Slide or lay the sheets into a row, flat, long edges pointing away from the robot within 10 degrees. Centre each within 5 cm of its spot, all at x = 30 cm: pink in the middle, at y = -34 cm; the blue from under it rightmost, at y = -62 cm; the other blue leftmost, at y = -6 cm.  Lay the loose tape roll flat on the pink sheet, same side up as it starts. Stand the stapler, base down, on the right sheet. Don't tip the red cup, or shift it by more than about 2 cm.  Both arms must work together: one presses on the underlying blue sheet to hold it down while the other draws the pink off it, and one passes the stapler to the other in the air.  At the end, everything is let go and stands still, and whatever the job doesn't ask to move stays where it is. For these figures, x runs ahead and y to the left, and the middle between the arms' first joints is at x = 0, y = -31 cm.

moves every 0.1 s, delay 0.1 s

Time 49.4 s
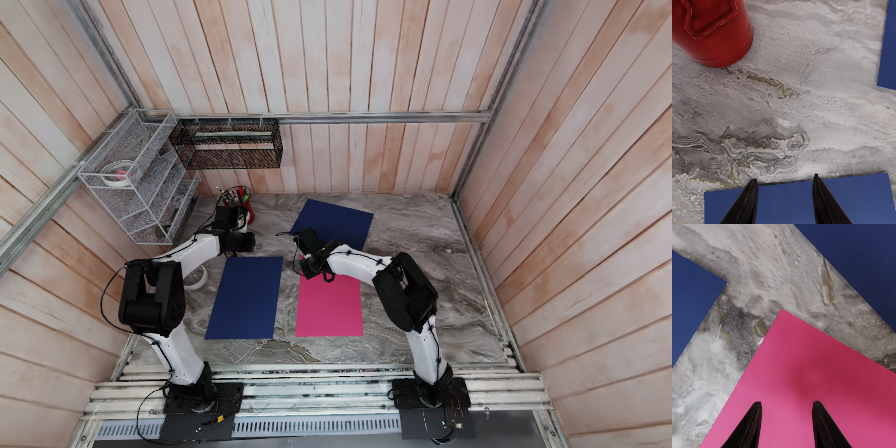C550 R476707379474585545588502547039 L419706404507584554600497492040

R496494520503480505500 L470510479500494502500
R496495524503478505500 L464513472498493502500
R494495520503482505500 L472511480498495501500
R495494522503482505500 L473509481499496501500
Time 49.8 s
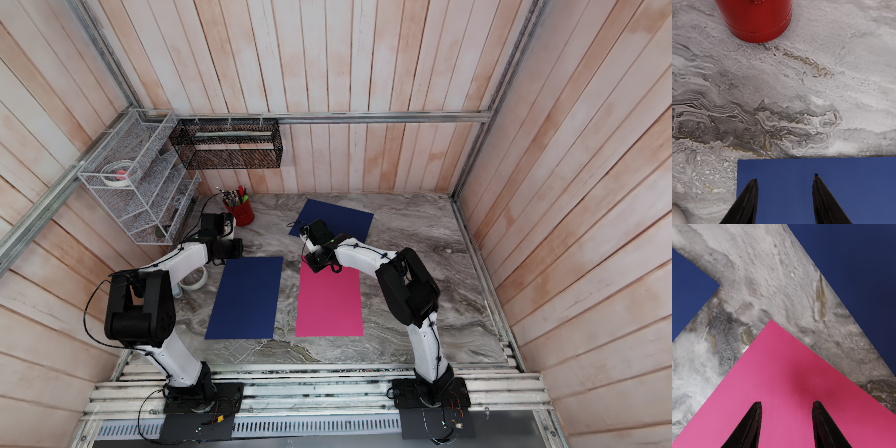C550 R480708385467585541581503559039 L408706396502584555600497501040

R494493522503481506500 L472511477499496501500
R494493526503478506500 L466514470498495502500
R496494518502483505500 L474512478498496502500
R499496518501482505500 L476511480498497501500
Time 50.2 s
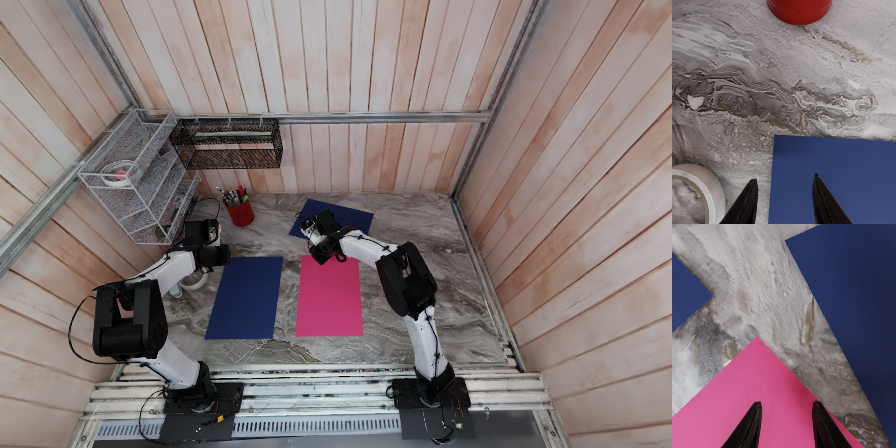C550 R481708392460583538572503570039 L398706389497584554600498509040

R499497516501480505500 L476512478498497501500
R497497519501479505500 L472514473498496500500
R497497514501482505500 L477513478498497501500
R499497513500482505500 L484511484498499501500
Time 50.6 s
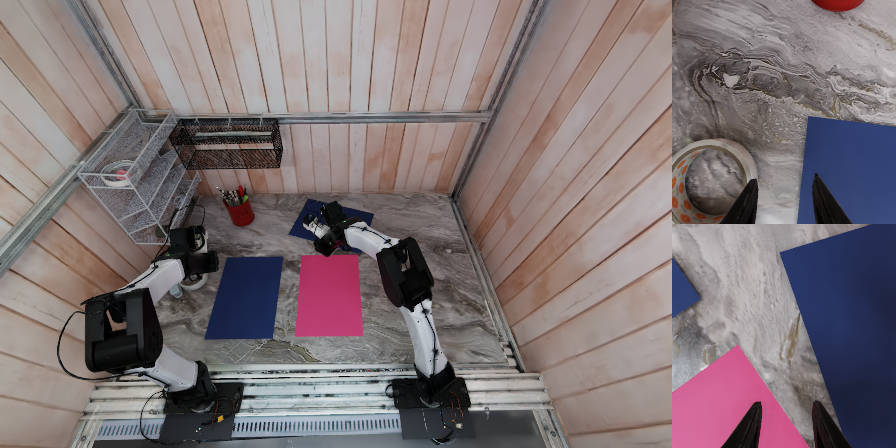C550 R483708399454582533562504579039 L389706382493584554599498515040

R499497511500482505500 L489511488
R498496512500482505500 L489512487498500500500
R500497510499484505500 L490513487
R498498505499487504500 L494513490
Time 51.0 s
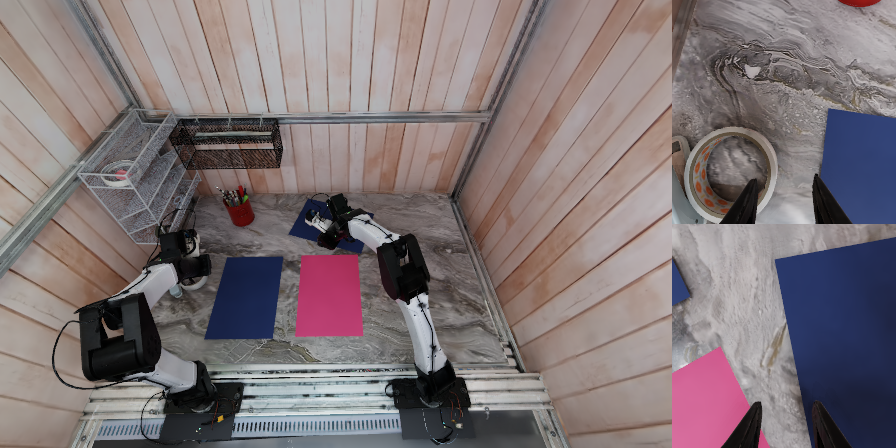C550 R484708405449582527552504585039 L385706379492584554598499518040

R497498501499488504500 L496512492
R497498500498489504500 L496512492498501500500
R497497502499489505500 L496512492
R499497504499490505500 L497512492
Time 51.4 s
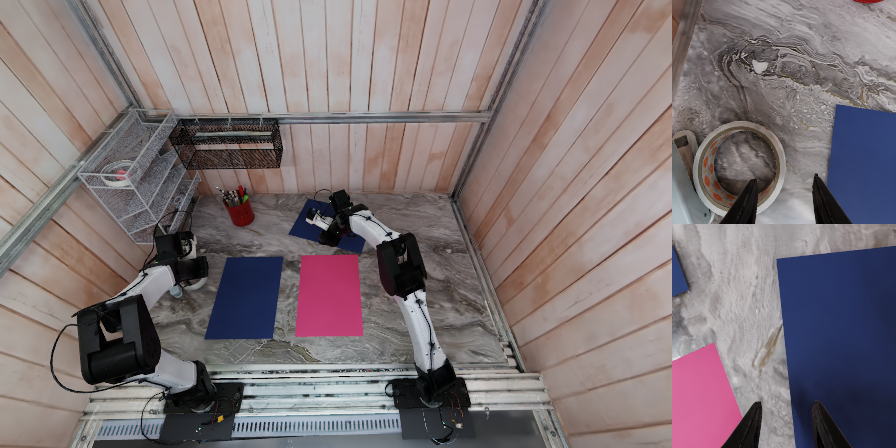C550 R485709406447582523545504589039 L383706378491584554598498518040

R500498503499491505500 L498512494
R499497503499492505500 L499512495
R497497500499493505500 L500512495
R496496498499494504500 L500512496
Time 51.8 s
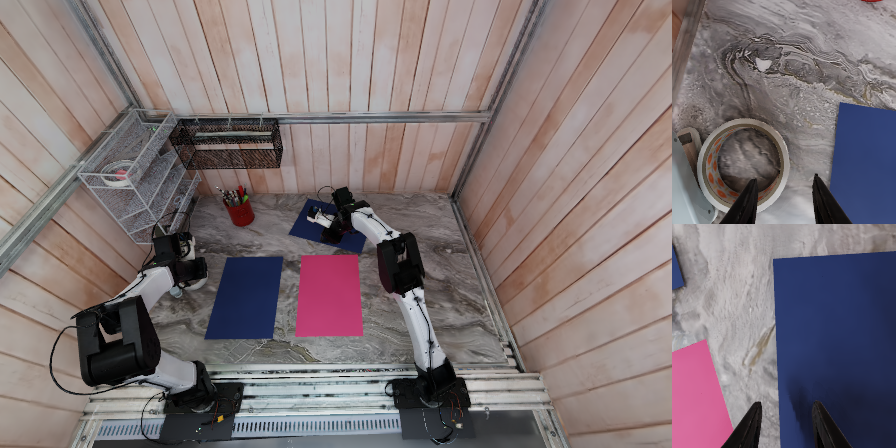C550 R486709409446581520541504591039 L382706377491584554598498519040

R496496497498495504500 L500512496
R496495498499496505500 L500510497
R495496498499496505500 L500507498
R496497497499496505500 L500506499
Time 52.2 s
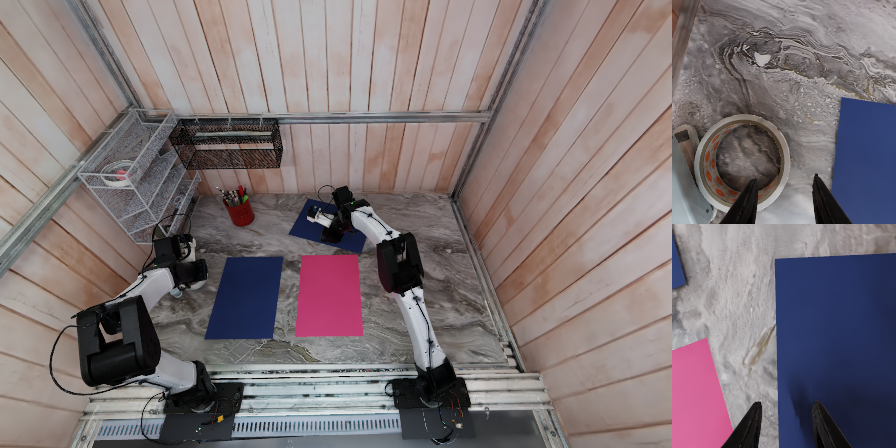C550 R486709409445581519539505592039 L382707376491584553598499518040

R497497498499497504500 L500505499
R498498499499498503500 L500505499
L500504499
L500503499
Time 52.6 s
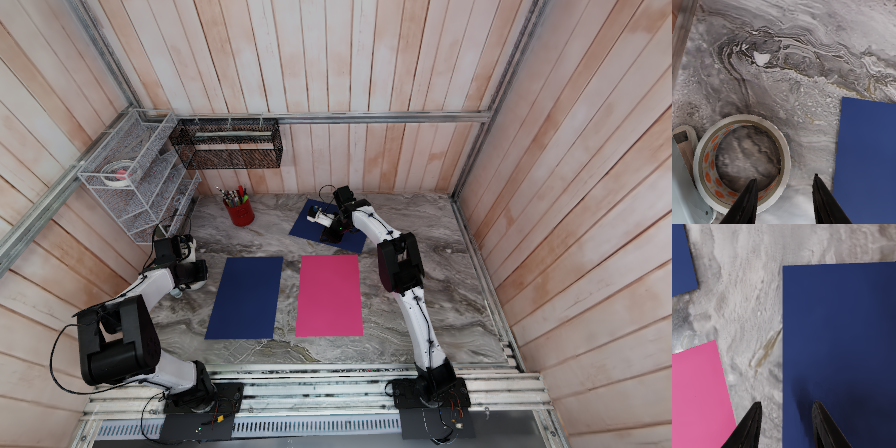C550 R485708408442579517536507593039 L382708376492584553599499517040

hold
hold
hold
hold
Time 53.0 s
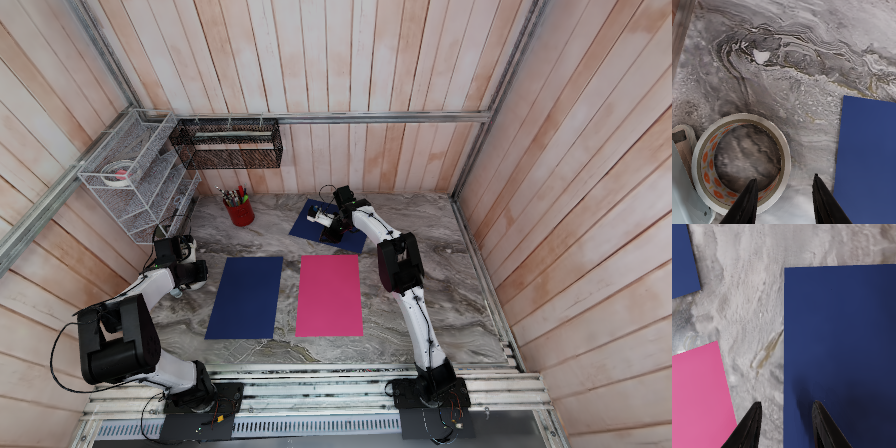C550 R485708408441579516535508593039 L382709376492584553599499517040

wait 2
R499509500 L499510505
R498517501 L498519510
R497524501 L498525511
R497530500 L498523510
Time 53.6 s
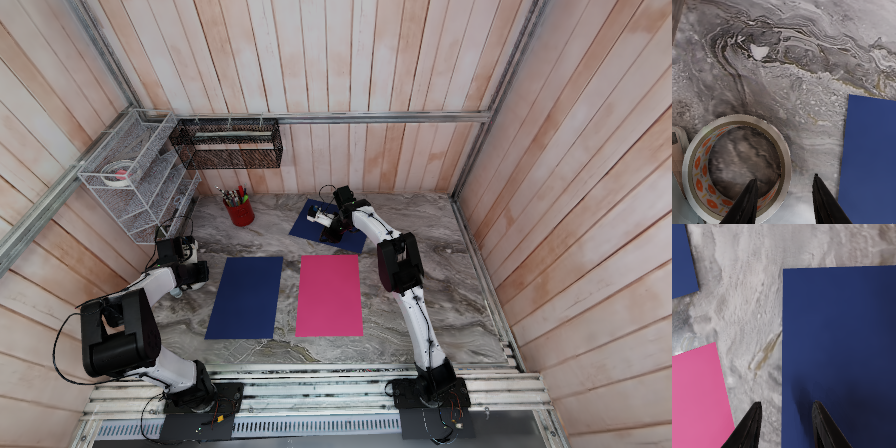C550 R485709409441579517535507593039 L382713377492586551599499517040

R499530498 L498516509
R499526499 L498512510504499501500
R500517500 L498506508504499501500
R499510500 L499502506
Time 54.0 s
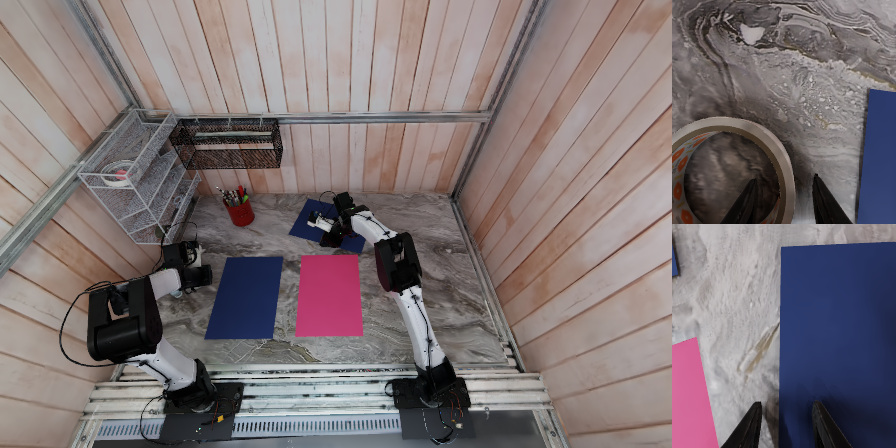C550 R485716409441579516535508593039 L382720378493586550599499517040

R500507499 L500500503
R500508497 L501499502
R501508497 L501499502501499500480
R501508496 L501499502500499500480
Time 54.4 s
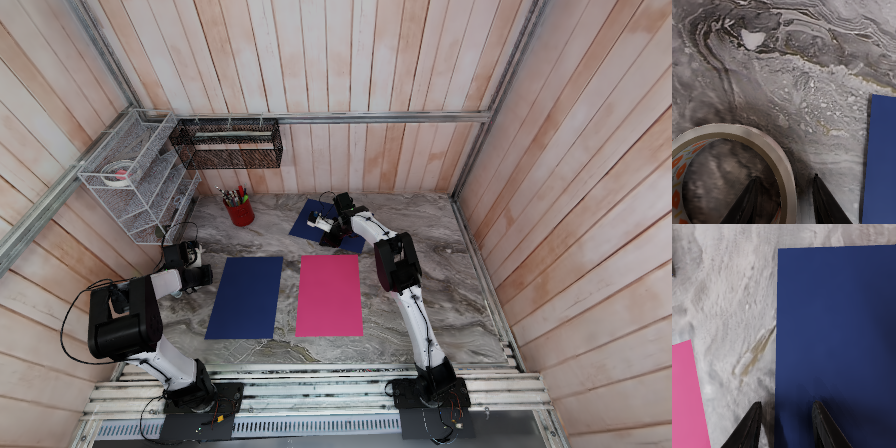C550 R484717410441579517535507593039 L381720379492585552599499517036

R501506497 L500500501500499500489
R502506496
R503506496
R503505496
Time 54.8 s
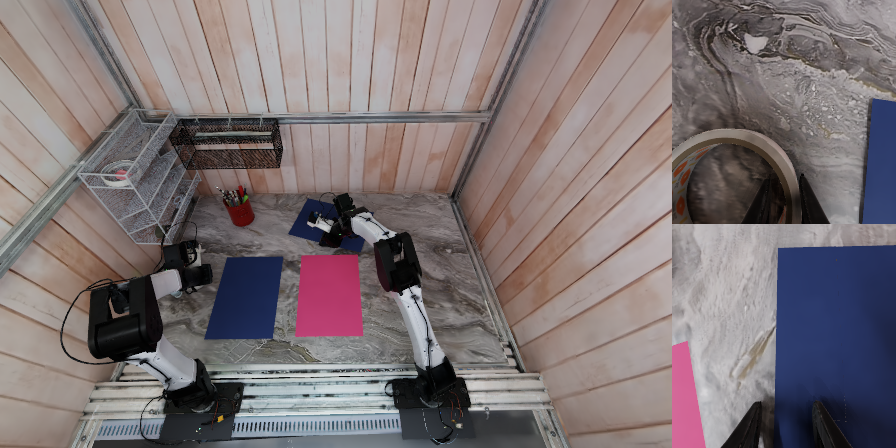C550 R484717410440578518535506593039 L381720379491584553598499518021

R503505496498500498500 L500501499499500500488
R503505496498500498500 L500501499499500500488
R503505496 L501501499499500500494
R503504497 L501501499499500500495
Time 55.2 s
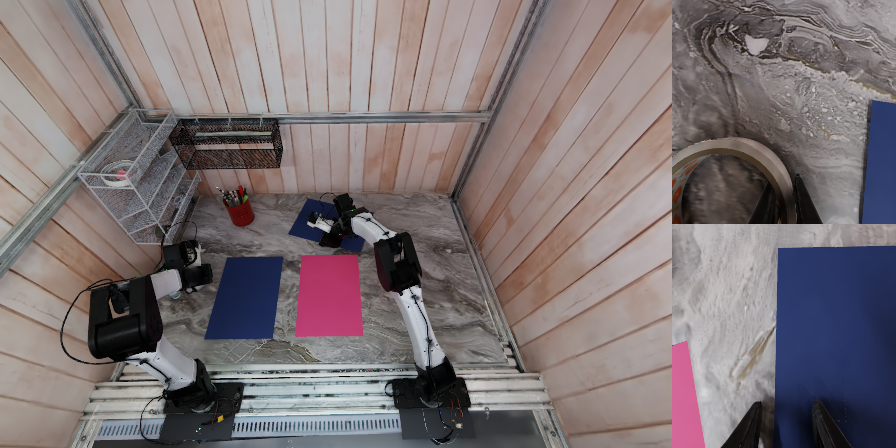C550 R484717410440578518535506593039 L381720379491584553598498518014

R502504497 L501501499499501500495
R502504497 L501501499499501500495
R502504497498500498460 L501492499499501500486
R502504497498500498460 L501483499
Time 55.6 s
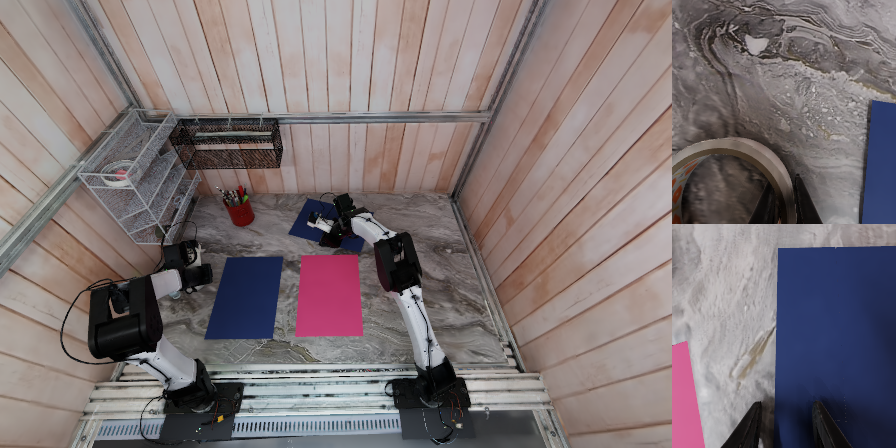C550 R484717410439577518535505593029 L381720379491584553598498518014

R502505495497500498481 L502476499
R501504498499500498492 L503471499
R501504498499500499492 L503468501503500501490
R501504498499500499492 L501467505505500502490
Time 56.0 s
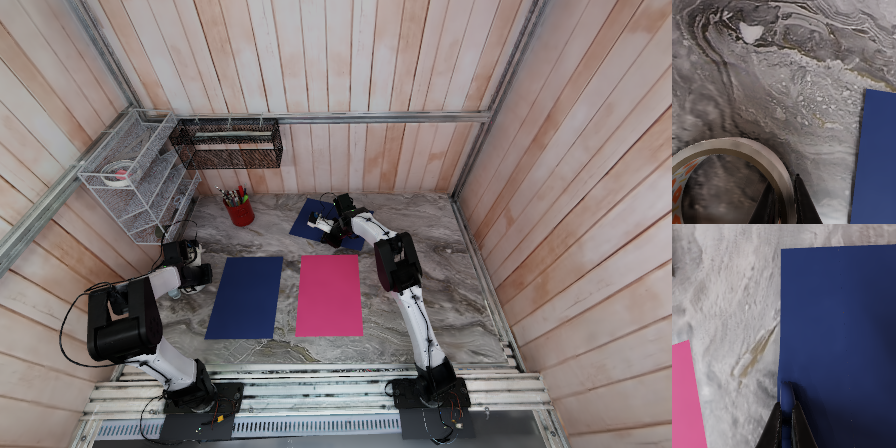C550 R484717410440578518535506593009 L382718377493587548598498518014

R501503498 L499471507506500502490
R501503498 L498473507506499502490
R501503498 L499473507506499502490
R501503498 L499471508506499502490
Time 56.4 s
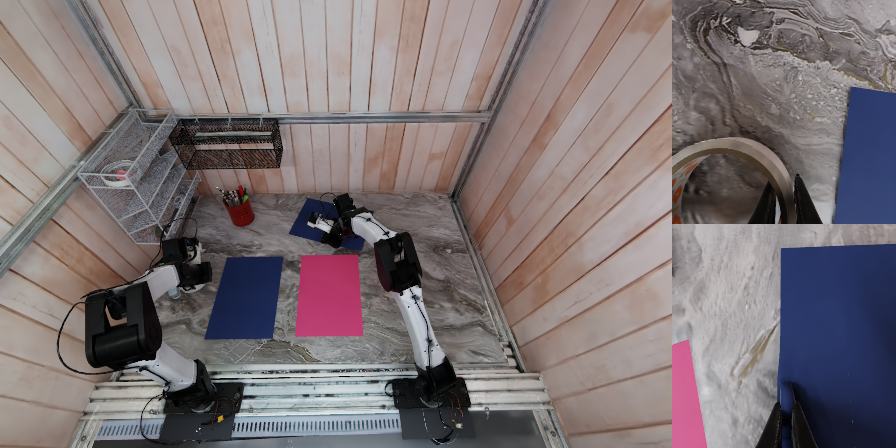C550 R484717410440578518535506593008 L384716376494588547598497517014

R501503499 L499469509507499503490
R501503499 L498470509507499503490
R501503499 L497473508507499503490
R501503499 L496476508507499503490
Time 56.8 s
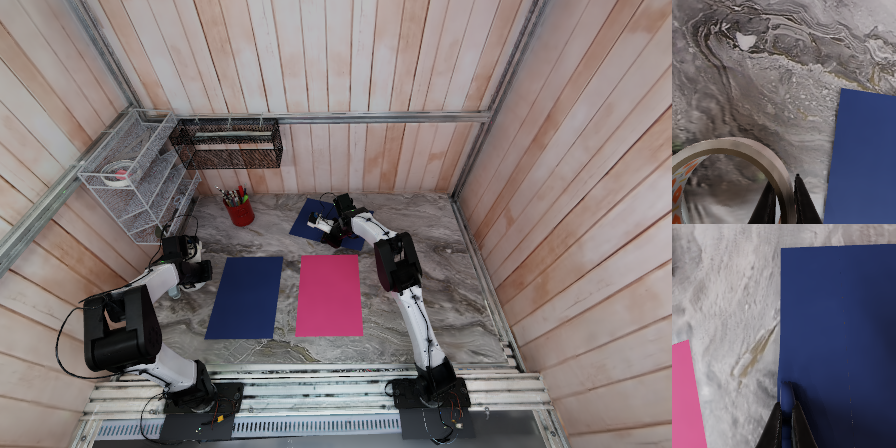C550 R484717410440578518535506593008 L385713376494588547598497517014

R501503499 L495478508507499503490
R501503499 L495478509507499503490
R501502499 L495478510507499503490
R501502499 L495478510508499503490
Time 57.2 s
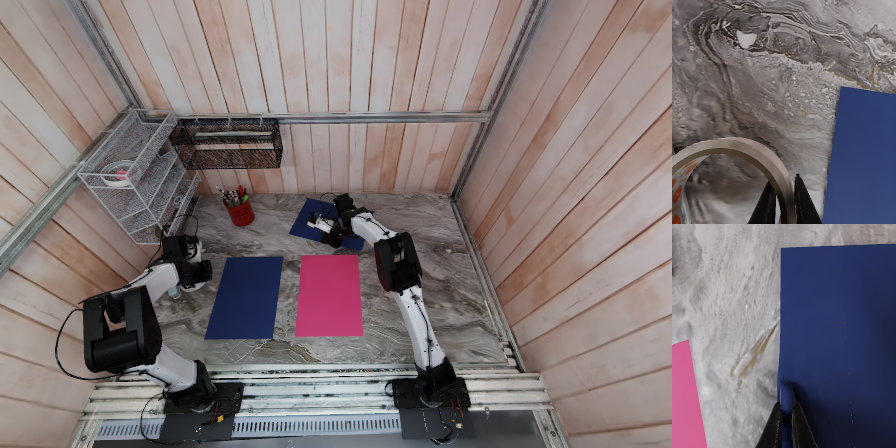C550 R484717410440578518535506593008 L385712376494588547598498518014

R501502499 L496480509507500502490
R501502499 L497487507505500501490
R501502499 L498494505503500501490
R501502499 L499499503
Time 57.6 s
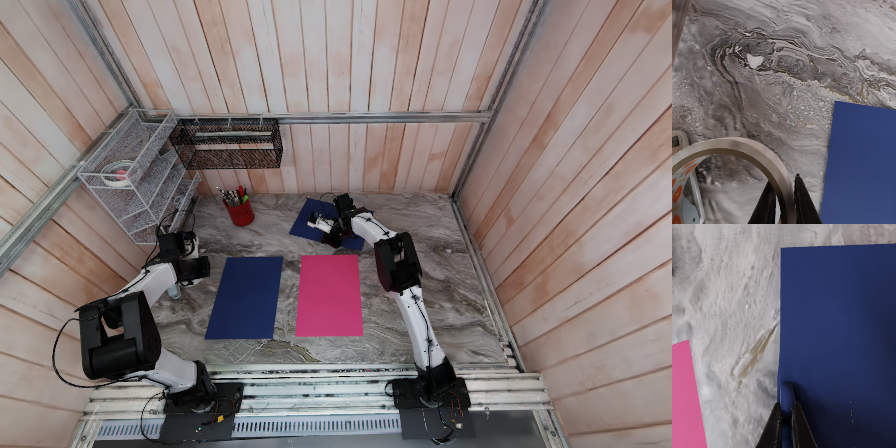C550 R484717410440578518535506593008 L384707378492585551598498518014

R501502499
R501502499
R501502499
R501502499
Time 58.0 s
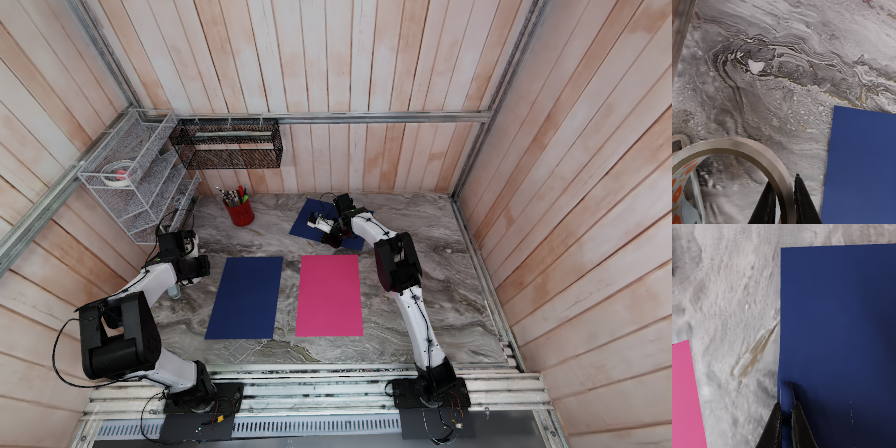C550 R484717410440578518535506593008 L384707379492585553598499518014

R501502499 L500502499
R501502499 L500502499
R501502499 L500502499
R501502499 L501502499
R501502499 L501502499
R500483499 L500502499
R500463499 L500502499
R508465500 L500502499
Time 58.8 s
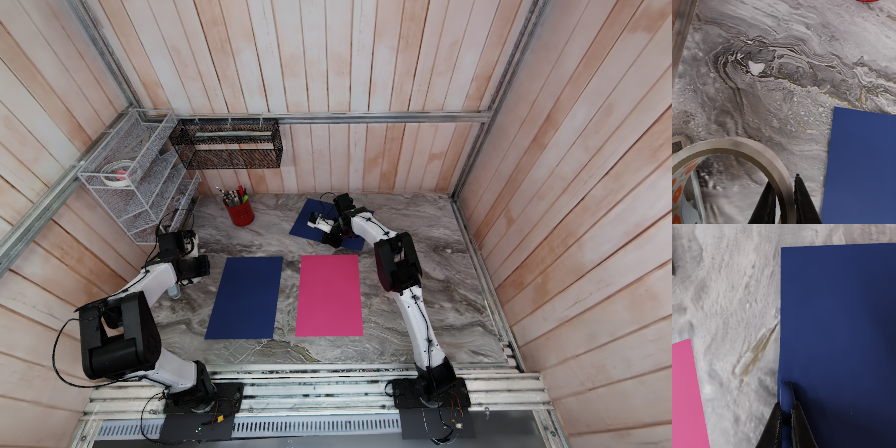C550 R485717409441579516536508593008 L384706379492584553598499518014

R512467507504500502492 L501502499
R521469515508500505492 L500502499
R531468518510501506492 L500502499
R535468519510502506492 L500502499
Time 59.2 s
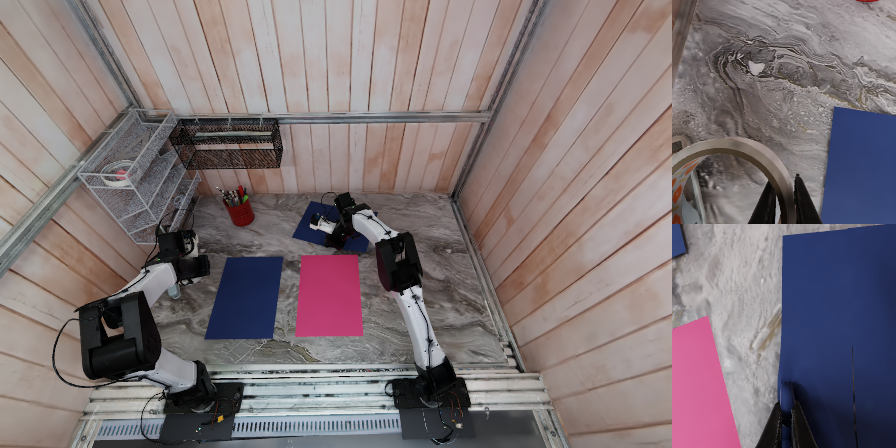C550 R489717405445583509535514593008 L384706379492584553598499518014

R541468520511504506492 L501502499
R542469520513505505492 L500502499
R540469519514505505492 L500502499
R541469519515507505492 L500502499
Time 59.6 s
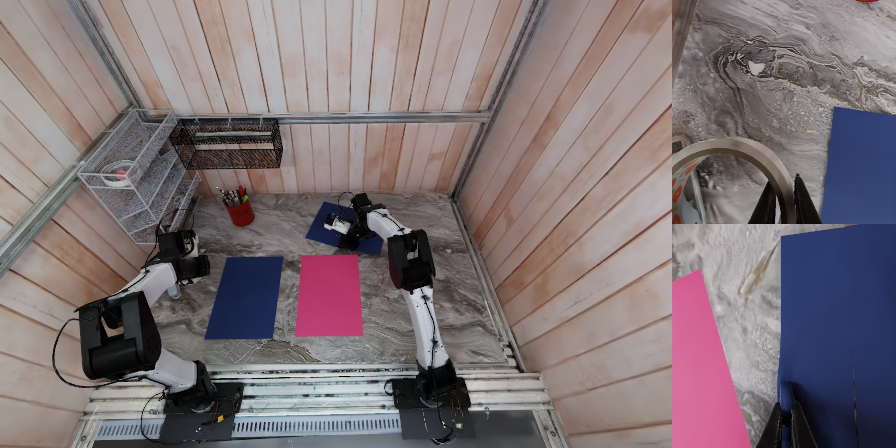C550 R502716404444583508539517590008 L384706379492584553598499518014

R541470519516510504492 L501502499
R540470518516511504492 L500502499
R540471515516515503492 L500502499
R540471512516519502492
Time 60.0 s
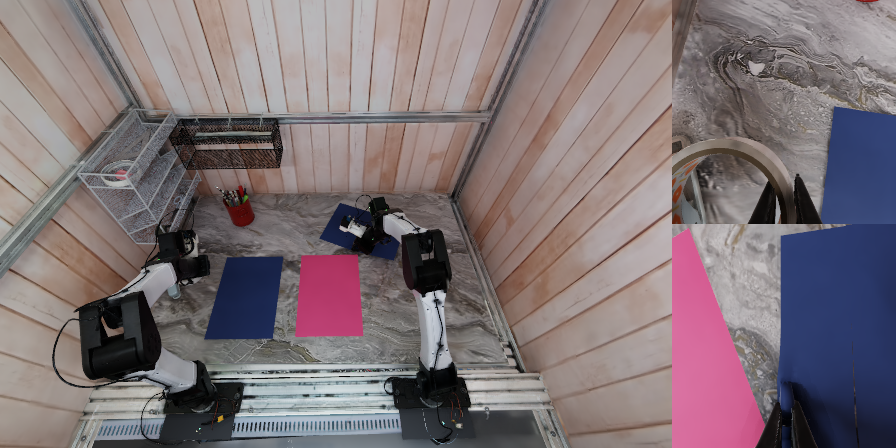C550 R515716400445582513546518587008 L384706379492584553598499518014

R532471514516518501492
R528472513516521501492
R525473512517523501492
R525473505516527500492
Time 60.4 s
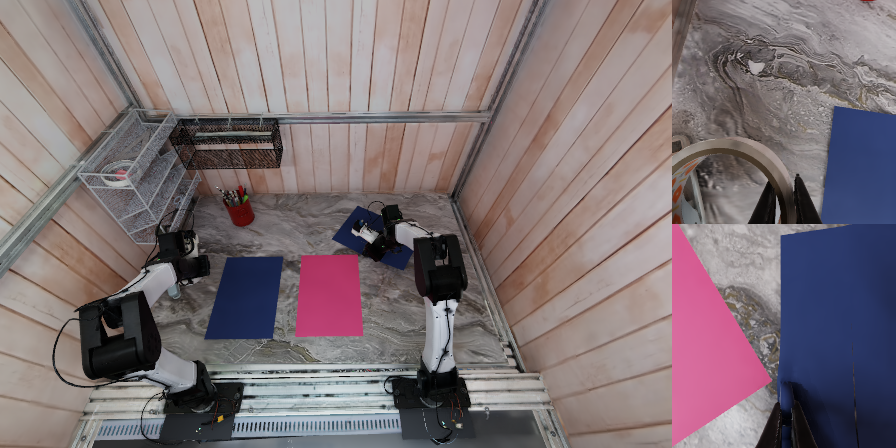C550 R523717395448583522560516579008 L384707379492585553598499518014

R524474502515529500492
R520474501515530500492
R517475499514531500492
R513475496514531501492
